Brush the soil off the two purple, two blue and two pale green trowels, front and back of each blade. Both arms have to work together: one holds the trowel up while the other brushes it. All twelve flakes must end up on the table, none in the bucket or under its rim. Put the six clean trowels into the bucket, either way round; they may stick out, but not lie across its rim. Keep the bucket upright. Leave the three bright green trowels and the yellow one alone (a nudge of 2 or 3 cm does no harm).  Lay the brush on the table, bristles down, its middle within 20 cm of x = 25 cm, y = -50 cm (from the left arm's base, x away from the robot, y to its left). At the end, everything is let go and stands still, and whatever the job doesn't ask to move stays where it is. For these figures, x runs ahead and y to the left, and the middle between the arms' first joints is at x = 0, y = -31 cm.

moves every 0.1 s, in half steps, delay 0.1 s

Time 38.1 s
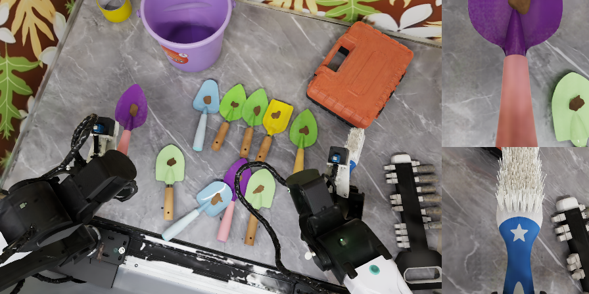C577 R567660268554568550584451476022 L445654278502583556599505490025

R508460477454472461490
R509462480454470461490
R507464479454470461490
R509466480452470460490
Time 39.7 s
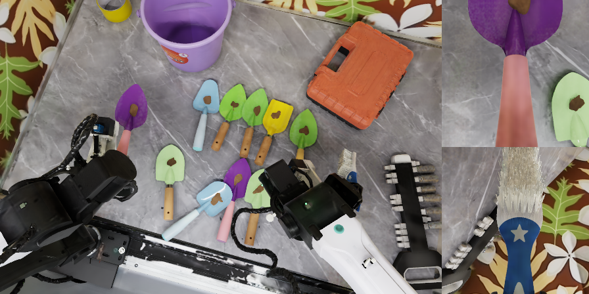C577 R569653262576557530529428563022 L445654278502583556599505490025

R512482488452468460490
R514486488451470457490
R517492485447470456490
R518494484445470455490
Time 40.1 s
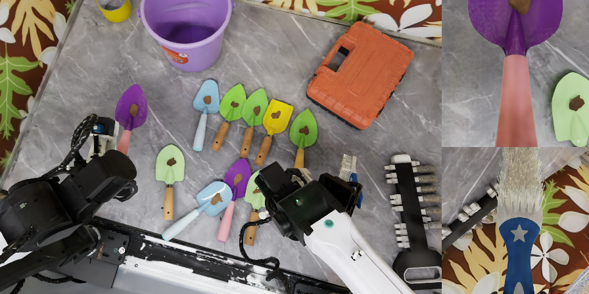C577 R570653262580551531510438578022 L445654278502583556599505490025

R518494484445470455490
R517494485445468455490
R516496487445468455490
R515498489444468457490
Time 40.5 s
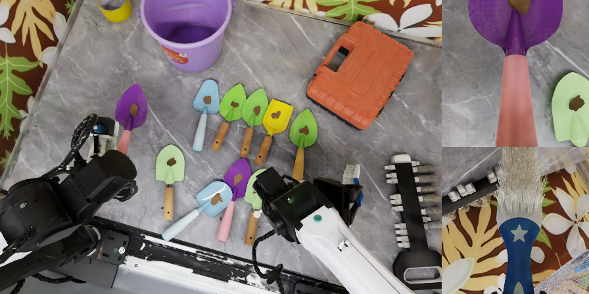C577 R572655261584543531490455589022 L445654278502583556599505490025

R513500495448470458490
R512504497448470458490
R506524496453472463490
R498540495459476469490
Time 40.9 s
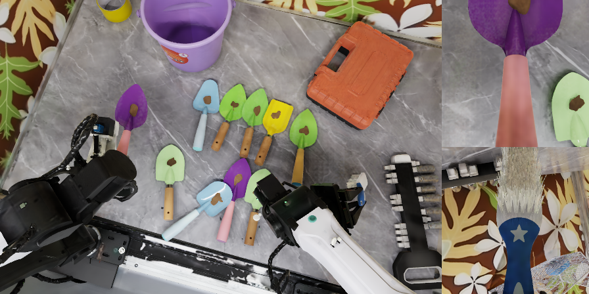C577 R574658260587536534473477594022 L445654278502583556599505490025

R482546490464480493490
R471540488470486515490
R465548481468494539490
R458562476466498555490
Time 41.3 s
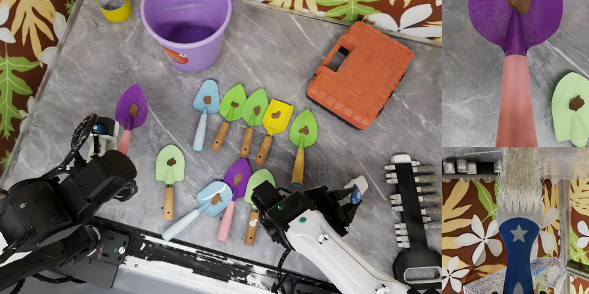C577 R573661260586533539461491592022 L445654278502583556599505490025

R454580470461500566490
R451596466454500572490
R448610463451500579490
R440624462447500588490
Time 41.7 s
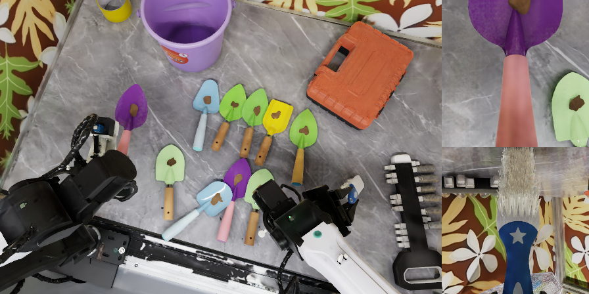C577 R571661260580544540459491591022 L445654278502583556599505490025

R433642459445500598490
R429642457447500590490
R426644454447500584490
R430630449448498576490
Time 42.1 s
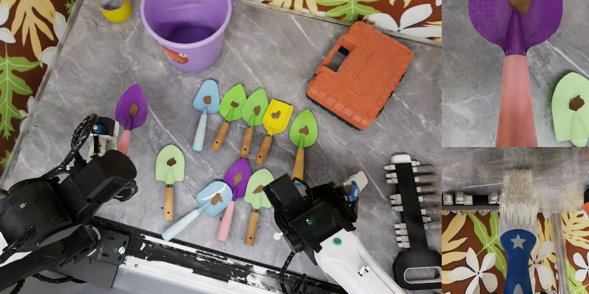C577 R571665261573557538461488591023 L445654278502583556599505490025

R437616449447496573490
R449590450454494559490
R453586452454494559490
R455578453457492556490
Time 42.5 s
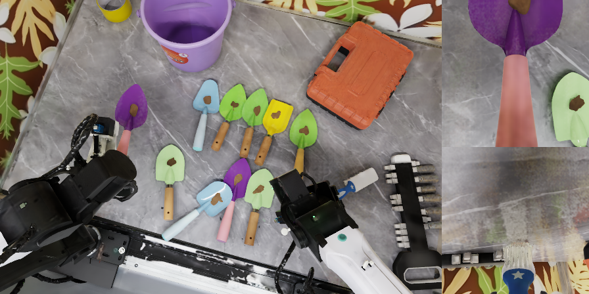C577 R566676260557576531465488593022 L445654278502583556599505490025

R460570455460492553490
R464558457464492544490
R463550458468490541490
R465546459468490539490
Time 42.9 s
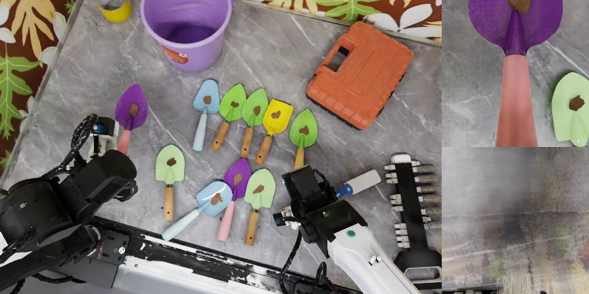C577 R564682259544586525466490594022 L445654278502583556599505490025

R467546460468490541490
R467546460468490541490
R465546459467490542490
R464542457469490537490
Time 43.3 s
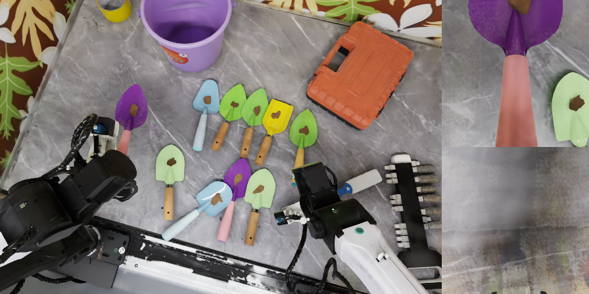C577 R564685260536591522467490594022 L445654278502583556599505490025

R463538454470490531490
R462536451471488527490
R463534449472490525490
R465534450472490525490
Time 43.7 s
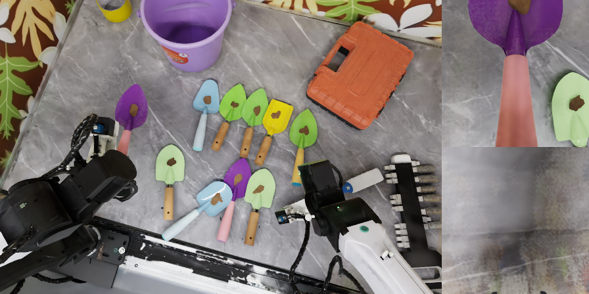C577 R564686260532592521467490594022 L445654278502583556599505490025

R464534452472490525490
R464534452472490525490
R465534450472490525490
R464534452472490525490
R476506470476480516490
R489478491481470505490
R484480476482470501490
R481484464487472499490
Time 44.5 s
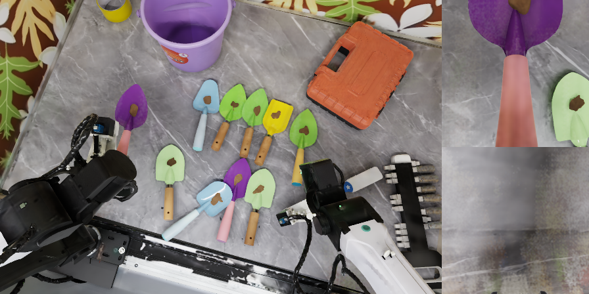C577 R564685260531593520462493592022 L445654278502583556599505490025

R484496456490480498490
R488508456489486500490
R495516465489492500490
R497514477491494501490
